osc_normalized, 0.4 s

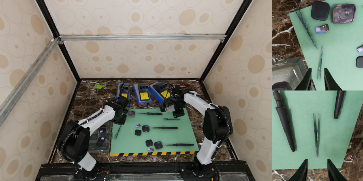R 333 -229 76, 0 -1 -100, 100 -1 0, 35. L 283 164 83, 19 2 -98, -26 -96 -7, 22. Camera -118 64 898, 63 -2 -77, -2 -100 1

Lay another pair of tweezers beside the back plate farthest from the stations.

[0.000, 0.000, 0.000, 0.000, 0.000, 0.000, 0.22, -0.012, 0.001, 0.005, -0.028, 0.056, -0.019, 0.49]
